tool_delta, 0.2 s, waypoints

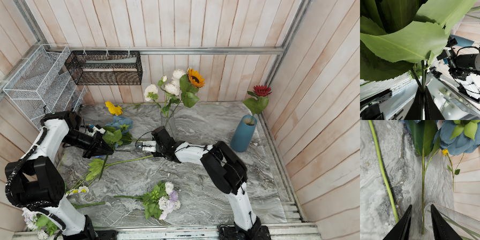R -130 827 520, -50 66 57, 7 -62 78, 37. L -288 702 403, 73 69 -1, 65 -69 31, 6. Camera 901, 0 77 63, 100 0 0

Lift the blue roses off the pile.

R501502519500500500499 L500500500500500500494
